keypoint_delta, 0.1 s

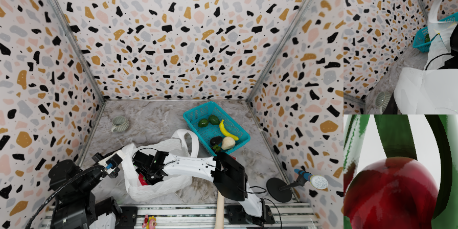R -111 750 197, -32 95 -4, 72 21 -66, 89. L -178 493 236, 53 17 83, 64 56 -53, 7. Camera 794, 1 77 64, 100 -1 0

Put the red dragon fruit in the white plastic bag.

R506465503492495500496499493 L500499500496497504505504496
